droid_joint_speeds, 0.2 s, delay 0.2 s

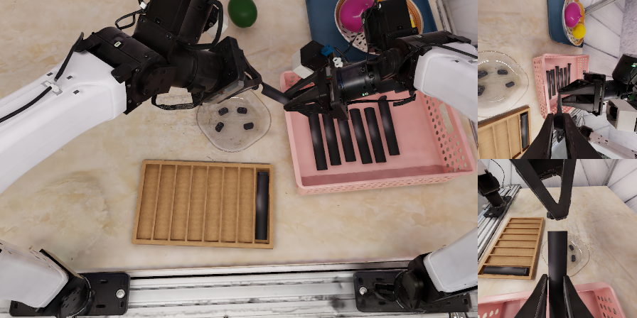R joints 13 100 67 -38 -57 -67, 323 -89 149, 0 86 -51, 100 -1 -1, 20. L joints -36 94 75 -27 25 -54, 325 -13 203, 27 -70 -66, 2 -68 73, 11. Camera -5 16 710, 36 -2 -93, -1 -100 1

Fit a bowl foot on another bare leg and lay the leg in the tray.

[0.00, 0.00, 0.00, 0.00, 0.00, 0.00, 1.00, -0.01, 0.02, 0.00, 0.03, -0.01, -0.01, 1.00]
